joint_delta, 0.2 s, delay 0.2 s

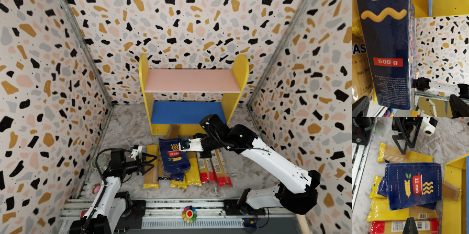R joints 50 79 90 -65 -16 -46, 181 -13 287, 16 61 -78, 95 11 28, 0. L joints 7 49 17 -17 71 -41, 190 167 138, 33 -91 -25, 5 -25 97, 95. Camera -126 59 880, 65 -2 -76, -1 -100 1

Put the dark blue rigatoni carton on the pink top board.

L506519484511501486500
